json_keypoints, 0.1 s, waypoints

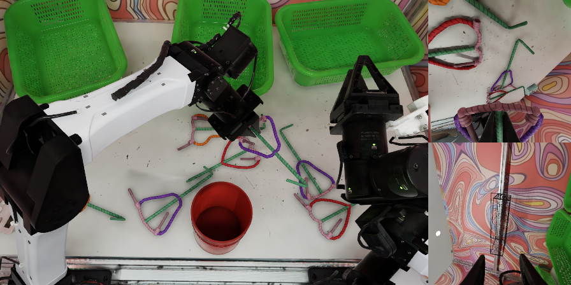R 288 -221 333, 97 -5 22, 21 -9 -97, 38. L 296 -90 132, -6 -58 -81, 55 -70 46, 7. Camera -16 15 690, 45 -3 -89, -1 -100 3
{"right": {"points": [171.5, -214.6, 307.2, 282.2, -218.3, 361.8, 294.7, -223.4, 305.0]}, "left": {"points": [303.2, -20.7, 230.0, 303.6, -99.5, 138.5, 288.9, -80.8, 126.2]}}

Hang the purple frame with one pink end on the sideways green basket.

{"right": {"points": [146.4, -204.6, 325.6, 256.4, -207.0, 381.5, 269.8, -207.0, 325.2]}, "left": {"points": [314.2, -7.3, 264.6, 317.5, -104.1, 192.7, 306.8, -89.0, 176.1]}}
